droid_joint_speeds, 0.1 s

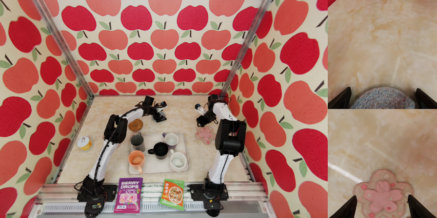R joints -8 111 88 -58 -9 -39, 402 -330 78, 17 13 -98, 54 -84 -2, 77. L joints -26 150 122 -22 33 34, 526 -58 13, 24 -73 -64, -95 -31 0, 92. Camera -126 -50 868, 64 -1 -77, -1 -100 1

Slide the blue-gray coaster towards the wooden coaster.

[0.00, 0.00, 0.00, 0.00, 0.00, 0.00, 0.16, 0.28, 0.28, 0.62, -0.79, 0.34, 0.73, 0.00]
